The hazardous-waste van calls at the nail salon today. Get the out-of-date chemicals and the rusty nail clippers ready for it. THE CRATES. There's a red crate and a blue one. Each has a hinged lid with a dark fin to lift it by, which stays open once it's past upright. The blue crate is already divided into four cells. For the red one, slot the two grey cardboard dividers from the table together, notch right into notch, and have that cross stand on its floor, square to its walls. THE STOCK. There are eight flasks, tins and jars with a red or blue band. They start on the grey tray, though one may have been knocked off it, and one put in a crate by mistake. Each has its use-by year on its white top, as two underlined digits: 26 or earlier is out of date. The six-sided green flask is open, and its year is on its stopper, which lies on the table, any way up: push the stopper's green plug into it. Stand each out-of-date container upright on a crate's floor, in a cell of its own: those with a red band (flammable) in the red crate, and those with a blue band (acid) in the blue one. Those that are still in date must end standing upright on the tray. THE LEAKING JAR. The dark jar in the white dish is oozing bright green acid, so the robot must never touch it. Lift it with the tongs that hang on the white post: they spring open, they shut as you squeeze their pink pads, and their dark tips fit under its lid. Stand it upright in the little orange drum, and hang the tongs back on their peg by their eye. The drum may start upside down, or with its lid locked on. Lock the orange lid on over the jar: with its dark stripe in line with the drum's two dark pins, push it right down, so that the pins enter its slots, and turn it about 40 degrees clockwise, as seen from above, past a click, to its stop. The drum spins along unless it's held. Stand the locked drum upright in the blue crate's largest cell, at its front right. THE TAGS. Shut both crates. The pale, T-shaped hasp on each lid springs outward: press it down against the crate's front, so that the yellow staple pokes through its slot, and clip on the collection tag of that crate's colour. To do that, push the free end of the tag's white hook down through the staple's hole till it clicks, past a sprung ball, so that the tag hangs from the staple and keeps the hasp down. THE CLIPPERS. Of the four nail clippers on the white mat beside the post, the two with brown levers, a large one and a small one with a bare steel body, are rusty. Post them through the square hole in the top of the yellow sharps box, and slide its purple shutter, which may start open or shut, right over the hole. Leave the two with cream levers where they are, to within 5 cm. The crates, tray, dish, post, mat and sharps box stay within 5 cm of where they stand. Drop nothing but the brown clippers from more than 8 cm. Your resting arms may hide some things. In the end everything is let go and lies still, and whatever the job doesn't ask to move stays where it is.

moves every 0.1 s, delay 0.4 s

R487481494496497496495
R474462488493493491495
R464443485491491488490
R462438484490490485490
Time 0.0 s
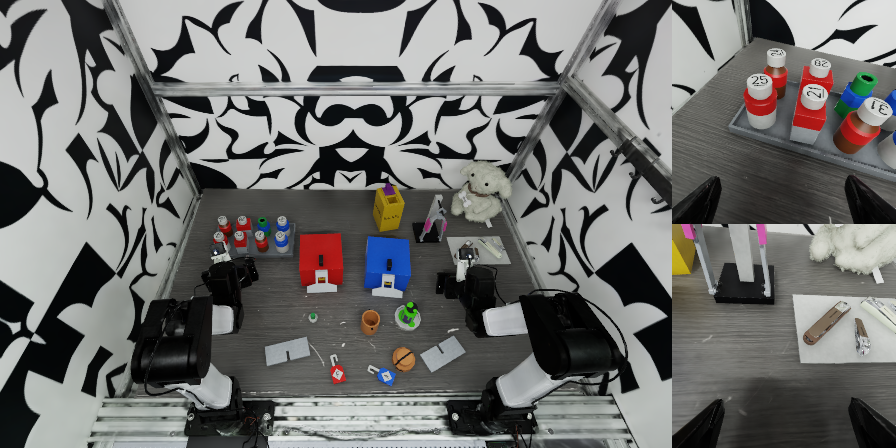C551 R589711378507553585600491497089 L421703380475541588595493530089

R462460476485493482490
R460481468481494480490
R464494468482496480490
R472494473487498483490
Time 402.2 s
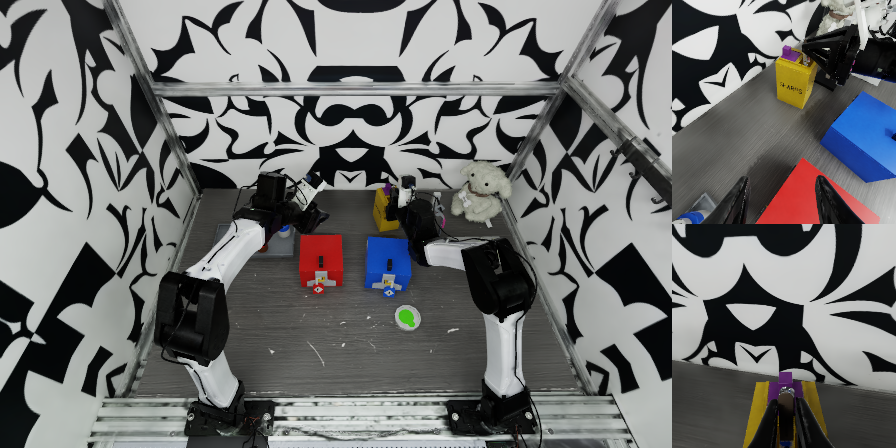C551 R543678432479510597598502521011 L489667399564552556566500425046

hold
hold
hold
R500500500500500500514
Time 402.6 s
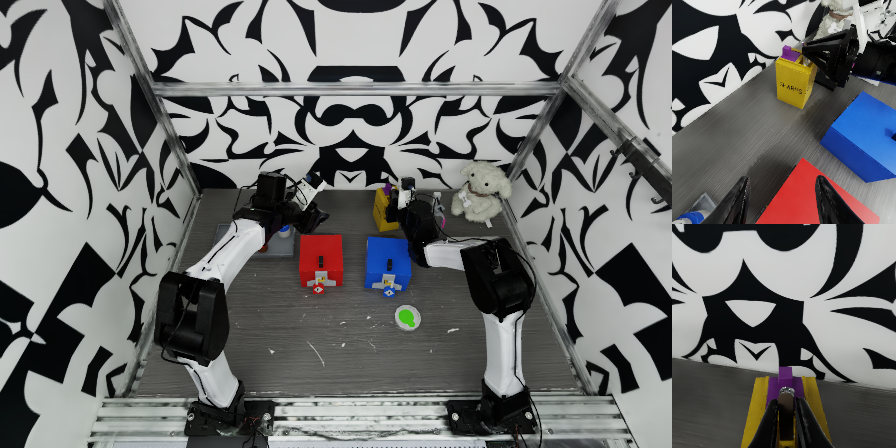C551 R543679432479510597598501521011 L489667399564552556566500425046

R500500500500500500514
R500500500500500500510
hold
hold
hold
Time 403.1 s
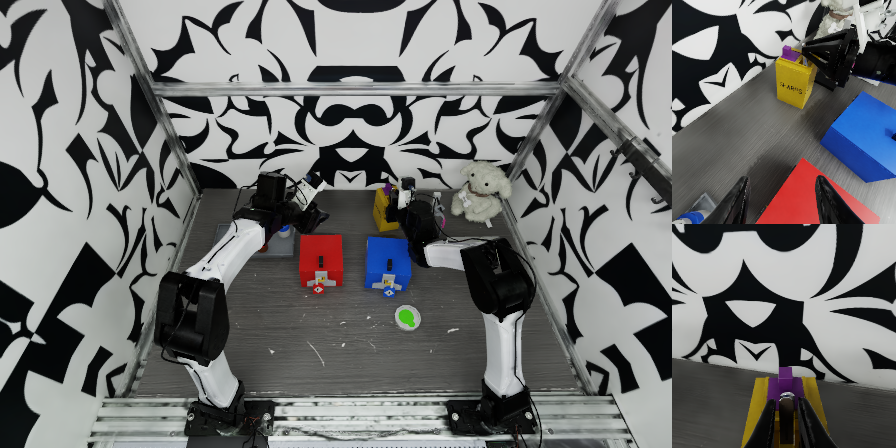C551 R543679432479510597598502521019 L489667399564552556566500425046

hold
hold
R503500488497500499514
R505499479494500499514
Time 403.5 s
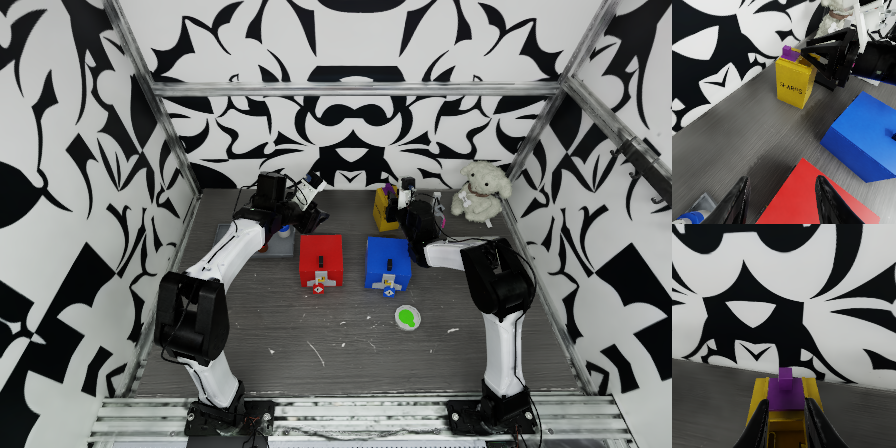C551 R543679432479510597598502521024 L489667399564552556566500425046

R505495477495500499508
R502485491491500498500
R498484504486500497500
R498485507488500498500
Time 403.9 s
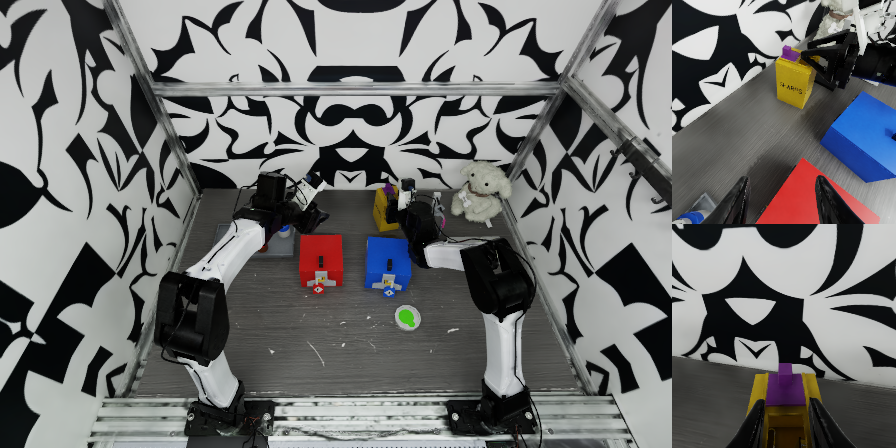C551 R544681431479512597598501521034 L489667399564552556566500425046

R498484509487500498500
R500488506485500498500
R499488507485500498500
R499489504489500500500
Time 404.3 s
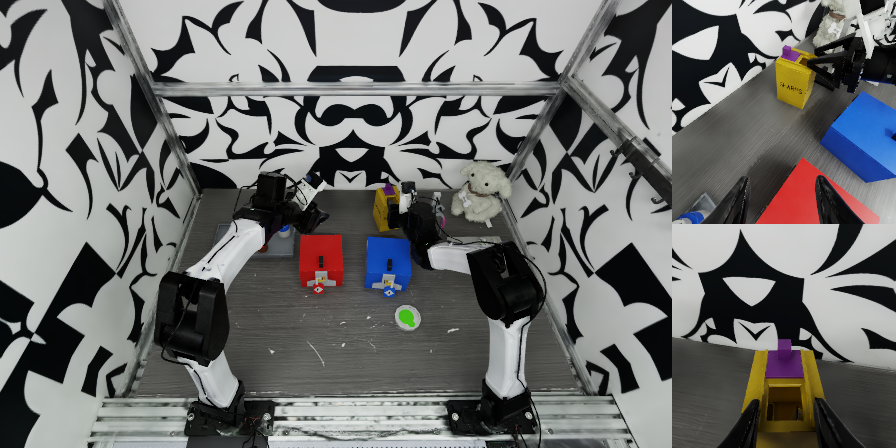C551 R544682428480523595598500521038 L489667399564552556566500425046

R500496502488499499500
R500501503486500499500
R499498506486500499500
R500499507486500499500
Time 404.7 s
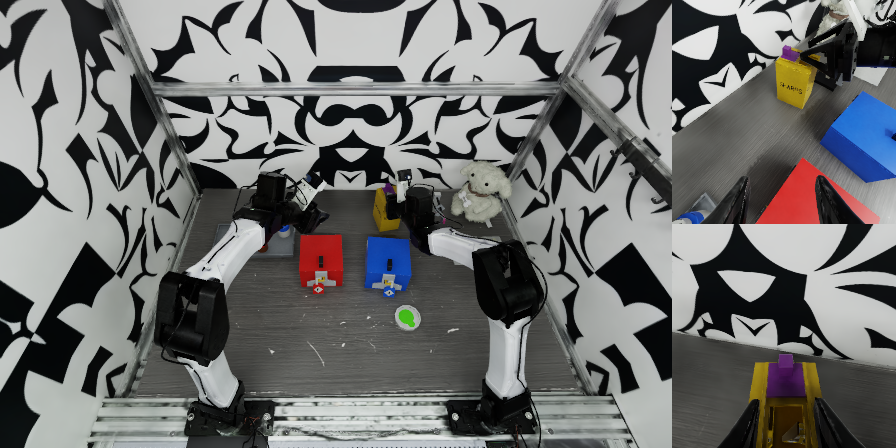C551 R543679432481533592598499521038 L489667399564552556566500425046

R501506502487500499500
R503511498489500500500
R504511497492500501500
R503506498495500501500
